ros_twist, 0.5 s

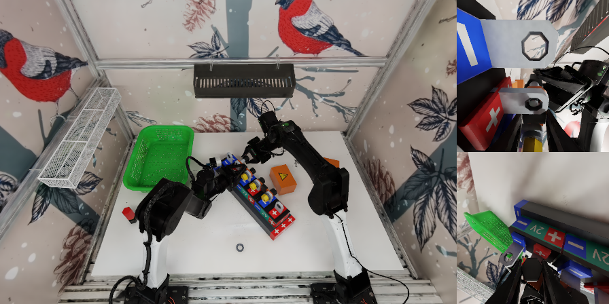R 471 -11 142, 12 58 -81, -68 -55 -49, 26. L 421 8 140, 61 -79 -2, 1 -2 100, 32. Camera -111 72 887, 64 -1 -77, -2 -100 0

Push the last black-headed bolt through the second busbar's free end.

right_twist: {linear: {x: -0.011, y: 0.015, z: 0.001}, angular: {x: 0.01, y: -0.01, z: 0.01}}
right_gripper: {position: 0.000}
left_twist: {linear: {x: -0.003, y: -0.003, z: 0.001}, angular: {x: 0.00, y: 0.00, z: 0.01}}
left_gripper: {position: 0.022}
